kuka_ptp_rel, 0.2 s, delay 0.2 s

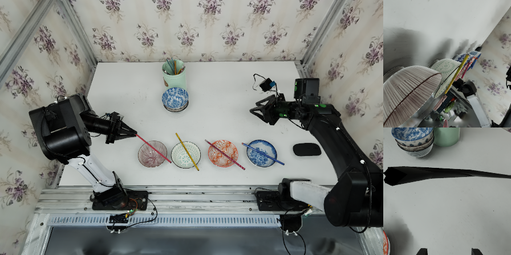R joints -2 66 49 -33 -38 -35, 294 -200 188, 52 62 -59, 76 -65 -1, 35. L joints 25 101 59 -85 53 13, 226 263 117, 2 -87 -49, 50 -41 76, 5. Camera -179 29 818, 52 1 -85, 0 -100 -1

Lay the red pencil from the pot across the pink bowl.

R: GRIP(35.5)
L: PTP_REL {A1 0.77, A2 1.51, A3 -1.16, A4 1.97, A5 -0.37, A6 0.87}
L: GRIP(0.0)
